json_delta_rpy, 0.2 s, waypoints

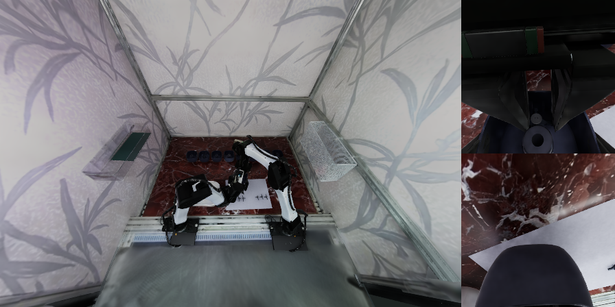R 313 -51 91, -18 2 -98, -34 -94 4, 22. L 287 -39 88, 90 -33 -30, -35 -94 -2, 84. Camera -140 32 867, 63 0 -78, 3 -100 2

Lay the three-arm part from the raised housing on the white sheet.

{"right": {"position": {"x": 5.3, "y": 3.8, "z": 4.0}, "rotation": {"roll": 1.6, "pitch": -2.5, "yaw": 0.0}}, "left": {"position": {"x": 0.3, "y": 0.6, "z": -0.5}, "rotation": {"roll": 0.2, "pitch": 0.0, "yaw": 0.2}, "grip": 0.83}}
